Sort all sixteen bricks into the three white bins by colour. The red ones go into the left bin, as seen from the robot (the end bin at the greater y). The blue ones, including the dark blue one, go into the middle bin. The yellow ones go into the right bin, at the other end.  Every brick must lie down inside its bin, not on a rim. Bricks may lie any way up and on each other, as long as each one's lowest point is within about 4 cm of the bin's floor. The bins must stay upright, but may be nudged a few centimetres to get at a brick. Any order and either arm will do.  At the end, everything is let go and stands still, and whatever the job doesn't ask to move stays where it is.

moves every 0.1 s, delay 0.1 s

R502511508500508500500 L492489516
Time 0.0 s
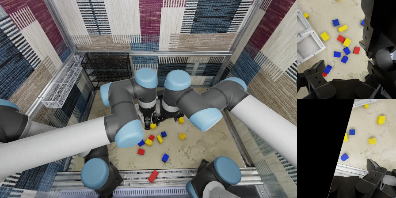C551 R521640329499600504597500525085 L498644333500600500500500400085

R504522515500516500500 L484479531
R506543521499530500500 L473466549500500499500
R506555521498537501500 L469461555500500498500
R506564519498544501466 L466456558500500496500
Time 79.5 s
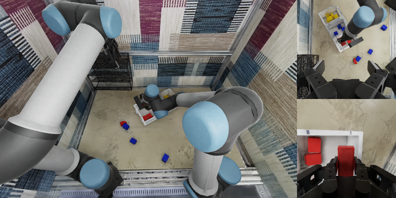C551 R489697398479592535452460578030 L462594389528596500502500400085

R500545504
R501535500
R500526500
R500514500500500500514
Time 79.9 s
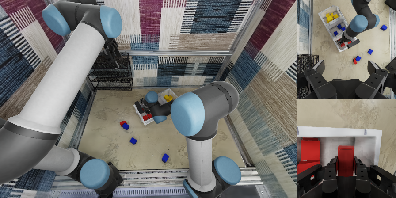C551 R489713400479591535453459578030 L462594389528596500502500400085

R500508500500500500510
R501503500500500500510
R501502499
hold
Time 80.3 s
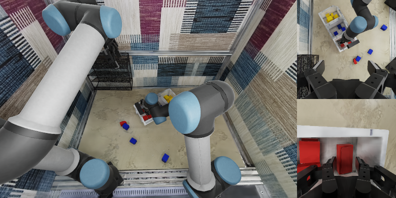C551 R489714400479591535453459578040 L462594389528596500502500400085

hold
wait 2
R500482500
R500463500
R497441490498505500500
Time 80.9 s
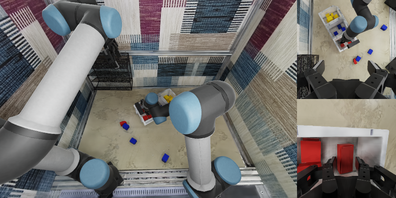C551 R489712399479592534452460578040 L462594389528596500502500400085

R494434481496510500500
R487448456492522500500
R482467439489530500500
R478493425486537500511
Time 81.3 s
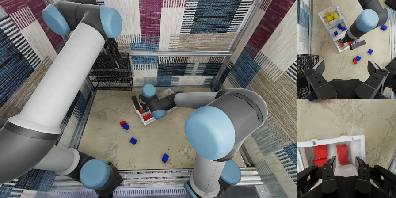C551 R487693389485594531466466588040 L462594389528596500502500400085

R478502425485537501511
R478513425486536501509
R478516426486535500500
R479522428486534500500
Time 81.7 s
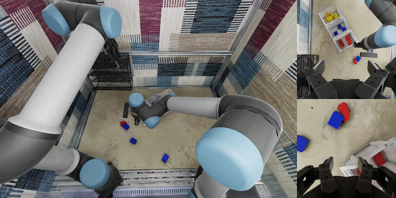C551 R479695362496598517510483598051 L462594389528596500502500400085

R480526430486534500500
R484525446490526500500
R488522459492519500500
R494513480496509500500
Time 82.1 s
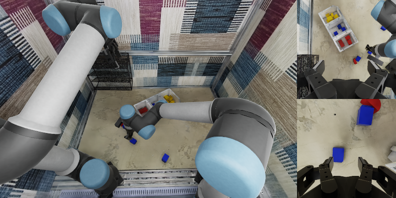C551 R472704340500600503546498589051 L462594389528596500502500400085

R498506491498504500500
hold
hold
hold
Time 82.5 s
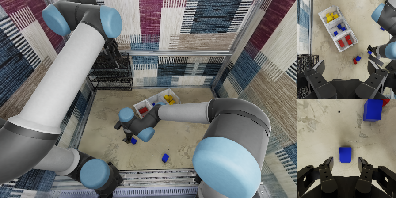C551 R471706336500600500551500586051 L462594389528596500502500400085

hold
R499513499
R499526499
R500534499
R500532500
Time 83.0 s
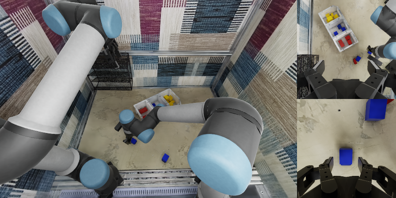C551 R471712336500600500551500586051 L462594389528596500502500400085

R500522500
R500514500
R501502500500500500460
R501498500500500500460
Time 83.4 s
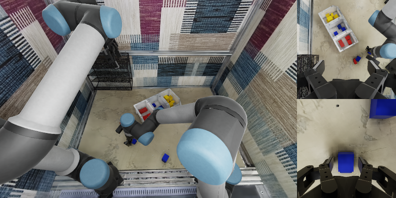C551 R471719336500600500551500586049 L462594389528596500502500400085

R501496500500500500460
R500498500500500500468
R500499500500500500470
R500499500500500500470
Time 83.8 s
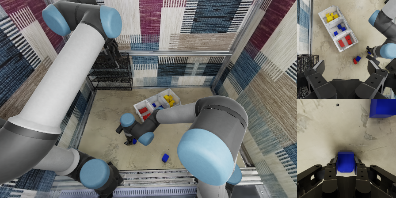C551 R471718336500600500551500586030 L462594389528596500502500400085

R505482508500506500470
R510465516500512500490
R523452535501528500490
R531452548501538500490
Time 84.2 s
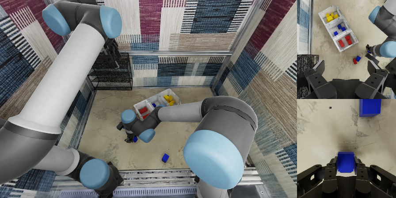C551 R474711339501600499559500581030 L462594389528596500502500400085

R539457560501548501490
R541461563500550501490
R543468565500552501490
R543471567500553500490
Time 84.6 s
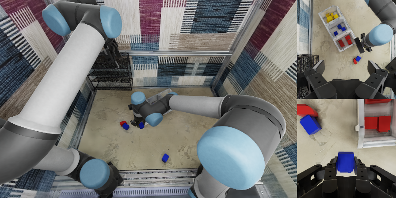C551 R490696362500600499596500528030 L462594389528596500502500400085

R543476567501553500490
R543479567501554500490
R544485566501554500490
R543490566500555500490
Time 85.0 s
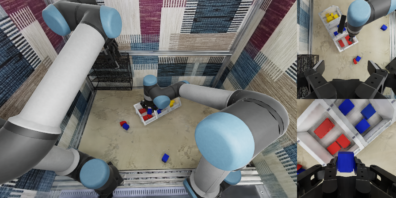C551 R503689383500600500595500470030 L462594389528596500502500400085

R539502561500552500490
R535511557500549500490
R518533535500532500490
R504547517500518500490
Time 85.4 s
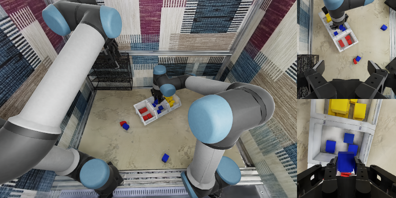C551 R517691403500600500560500420030 L462594389528596500502500400085

R492554500500505500490
R491550497
R492537495
R494528496
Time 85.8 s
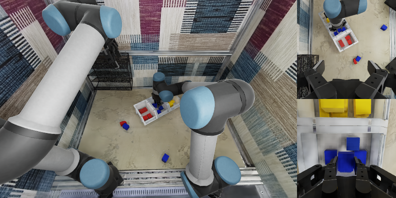C551 R516708405500600500551500414030 L462594389528596500502500400085

R497514497500500500514
R498509498500500500510
R499503499500500500510
hold
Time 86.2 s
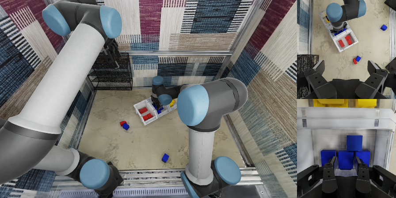C551 R514713404500600500551500414038 L462594389528596500502500400085

hold
hold
hold
R500481499
R500461500
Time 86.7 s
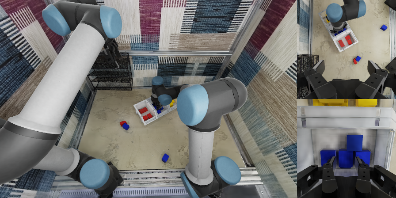C551 R514713404500600500551500414040 L462594389528596500502500400085

R501442487500498500500
R503438475501497500500
R506451450501493500500
R508468435501492500500
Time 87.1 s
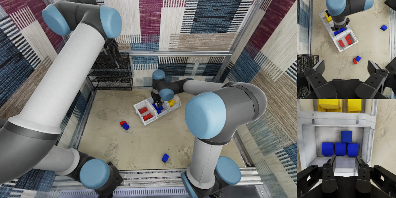C551 R515693396500600500554500416040 L462594389528596500502500400085

R509488421500490500511
R509494420500490500511
R510503419500490500510
R510506420500490500500
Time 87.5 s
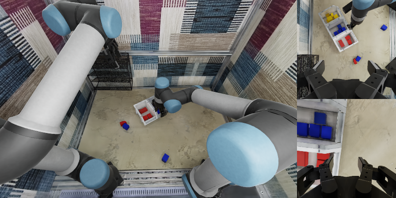C551 R518690371501600499563499422051 L462594389528596500502500400085

R510511420501490501500
R509512421501490501500
R509515422501490501500
R509516422500490500500
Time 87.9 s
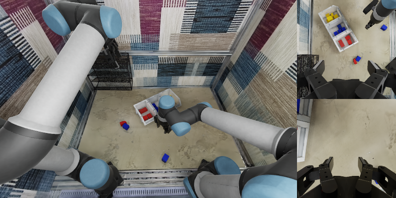C551 R521694342500600500572500430051 L462594389528596500502500400085

R509519424500490500500
R509521425500491500500
R507521441500493500500
R505518455500494500500
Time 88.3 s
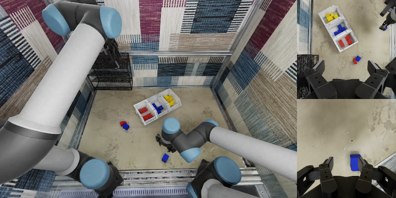C551 R525702312500600499580500440051 L462594389528596500502500400085

R502510479500497500500
R501504491
hold
hold
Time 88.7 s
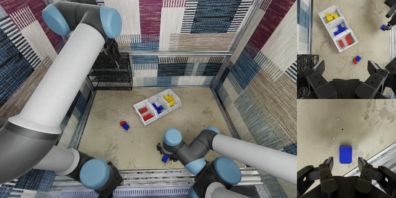C551 R525705307500600499582499442051 L462594389528596500502500400085

R501511501
R501521502
R501528501
R501526501
R501518500
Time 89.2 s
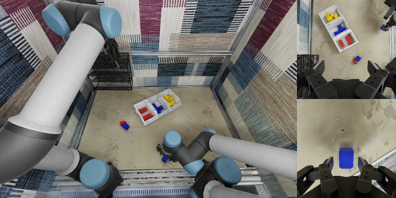C551 R525713307500600500582500442051 L462594389528596500502500400085

R501511500
R500502500501500500460
R501498499500500500460
R500497500500500500460
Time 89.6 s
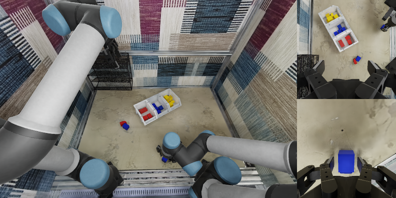C551 R526715307500600500582500442040 L462594389528596500502500400085

R500498500500500500468
R500500501500500500470
R500499501500500500470
R500499500500500500470
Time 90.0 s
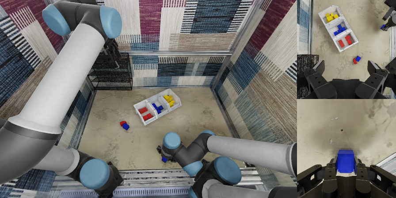C551 R526715307500600499582499442030 L462594389528596500502500400085

hold
hold
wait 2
R499490515500501500490
R498481530500503500490
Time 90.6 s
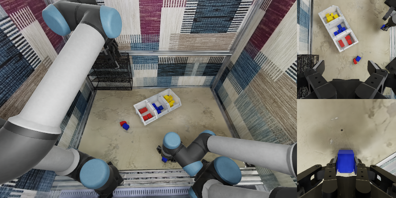C551 R526715308500600500582499442030 L462594389528596500502500400085

R496473553500506500490
R495473563500507500490
R494473572500508500490
R495475572500508500490
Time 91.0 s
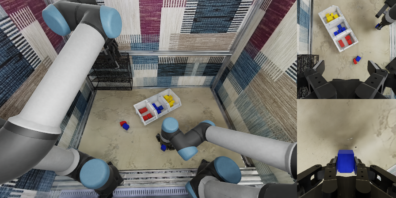C551 R524705329500600500577500436030 L462594389528596500502500400085

R495477573500509500490
R495479573500509500490
R494481574500509500490
R493482574500508500490
